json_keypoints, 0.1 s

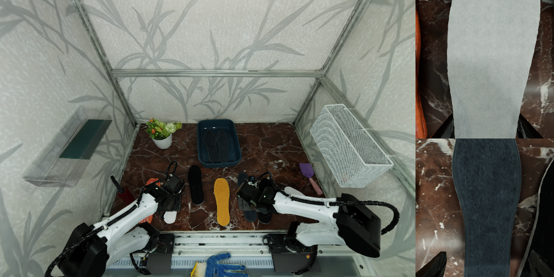R 174 -150 40, 38 0 -93, 3 -100 2, 86. L 153 231 52, 21 4 -98, 4 -100 -3, 58. Camera -119 57 878, 64 0 -77, 0 -100 0
{"right": {"points": [129.1, -149.4, 150.9, 172.8, -97.0, 38.9, 175.8, -202.9, 40.6]}, "left": {"points": [128.1, 226.6, 168.8, 154.9, 192.2, 50.5, 151.9, 269.8, 52.7]}}

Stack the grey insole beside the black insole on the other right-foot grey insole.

{"right": {"points": [130.9, -149.2, 151.0, 183.5, -95.2, 43.6, 185.5, -200.9, 43.5]}, "left": {"points": [128.6, 229.7, 162.2, 153.7, 197.8, 44.9, 153.3, 261.2, 44.7]}}
